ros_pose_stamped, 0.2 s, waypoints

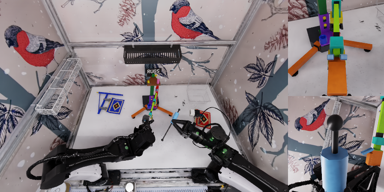R 190 -86 300, 56 83 6, 23 -9 -97, 16. L 227 46 204, 88 -28 -39, -31 -95 -2, 16. Camera -126 65 876, 65 -1 -76, -2 -100 -1
right_pose: {position: {x: 0.1901, y: -0.0856, z: 0.2997}, orientation: {x: -0.675, y: 0.121, z: -0.296, w: 0.665}}
right_gripper: {position: 0.0161}
left_pose: {position: {x: 0.2268, y: 0.0463, z: 0.2038}, orientation: {x: 0.824, y: -0.136, z: 0.545, w: 0.078}}
left_gripper: {position: 0.0161}

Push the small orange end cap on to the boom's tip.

right_pose: {position: {x: 0.2099, y: -0.0959, z: 0.2997}, orientation: {x: -0.721, y: 0.119, z: -0.271, w: 0.626}}
right_gripper: {position: 0.0000}
left_pose: {position: {x: 0.2267, y: 0.0466, z: 0.2186}, orientation: {x: 0.846, y: -0.139, z: 0.509, w: 0.074}}
left_gripper: {position: 0.0000}
